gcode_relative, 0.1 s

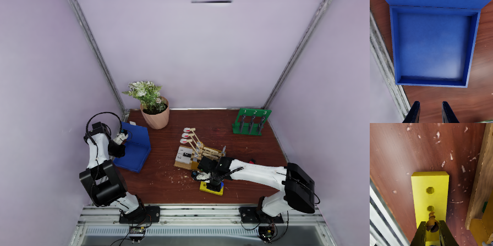R 133 -64 64, 5 8 -100, 97 -25 3, 14. L 276 437 142, 19 -6 -98, -29 -96 0, 24. Camera -123 67 884, 64 1 -77, 0 -100 -1

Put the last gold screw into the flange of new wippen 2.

T1 G91 G1 X0.0 Y0.0 Z0.0 A0.0 B0.0 C0.0 S0.0
T2 G91 G1 X0.0 Y0.0 Z0.0 A0.0 B0.0 C0.0 S24.3
